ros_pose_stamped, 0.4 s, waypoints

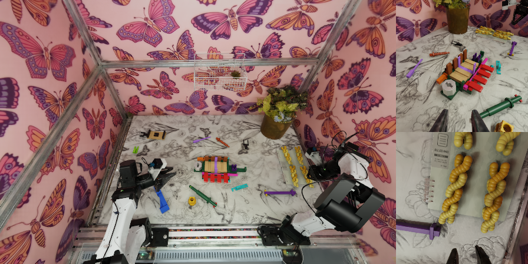R 228 -468 110, 19 8 -98, 15 -99 -5, 16. L 225 186 184, 48 -84 -27, -87 -50 0, 28. Camera -120 61 885, 63 1 -78, -1 -100 -2
right_pose: {position: {x: 0.2277, y: -0.4680, z: 0.1099}, orientation: {x: -0.992, y: -0.073, z: -0.097, w: 0.032}}
right_gripper: {position: 0.0163}
left_pose: {position: {x: 0.2247, y: 0.1861, z: 0.1839}, orientation: {x: 0.690, y: -0.400, z: 0.521, w: 0.304}}
left_gripper: {position: 0.0278}

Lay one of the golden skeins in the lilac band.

right_pose: {position: {x: 0.2178, y: -0.5057, z: 0.0935}, orientation: {x: -0.998, y: -0.003, z: -0.055, w: 0.003}}
right_gripper: {position: 0.0169}
left_gripper: {position: 0.0269}
